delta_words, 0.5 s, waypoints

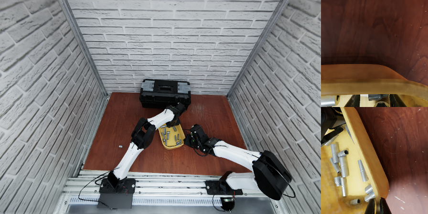R 178 820 374, -36 80 47, 85 49 -18, 7. L 97 866 527, 3 97 26, 96 -10 26, 39. Camera 891, 1 78 63, 100 -1 0

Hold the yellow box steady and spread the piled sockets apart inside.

R right 1 down 2 near 2 tipnear 1 close 5 L right 2 down 5 away 3 tipaway 1 tipright 2 close 1
